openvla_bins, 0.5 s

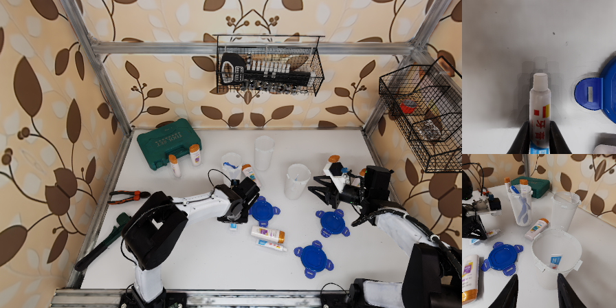R 278 100 844, -77 -21 60, 57 -64 51, 42. L 11 227 923, 6 39 92, 100 5 -8, 20. Camera 887, -1 -63 -78

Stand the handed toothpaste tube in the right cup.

99 121 109 113 116 65 104 147 110 107 158 188 155 40
